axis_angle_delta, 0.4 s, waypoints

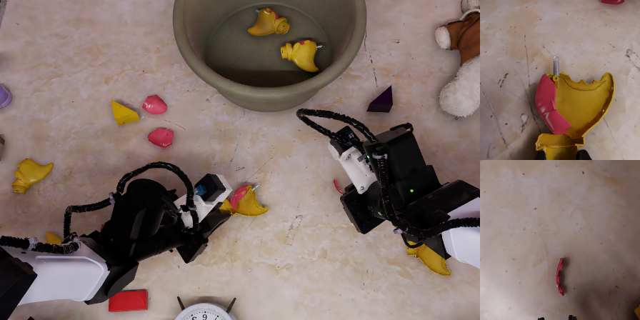R 272 -149 51, 39 28 -88, 57 -82 -1, 16. L 244 72 30, 45 -67 -59, -82 -57 2, 22. Camera -7 -1 850, 39 4 -92, 2 -100 -4

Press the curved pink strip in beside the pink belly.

right position: 1.7 0.9 -1.8; rotation: 0.06 -0.13 0.99 0.4; gripper: 2.1
left position: -0.1 -0.2 0.4; rotation: 0.90 -0.44 -0.07 9.0; gripper: 1.6
